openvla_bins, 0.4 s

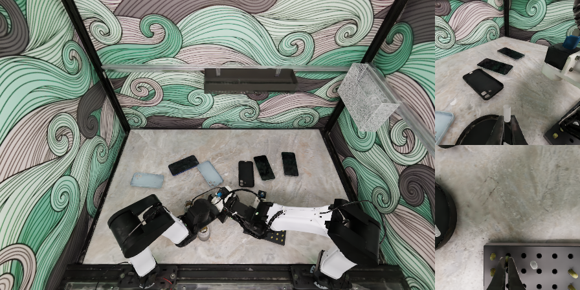R 149 303 876, 11 26 96, 95 25 -17, 4. L 58 211 859, 74 -34 58, 65 59 -48, 10. Camera 908, 0 -64 -77

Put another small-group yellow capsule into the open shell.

123 109 106 135 83 97 6 128 128 128 128 128 128 19
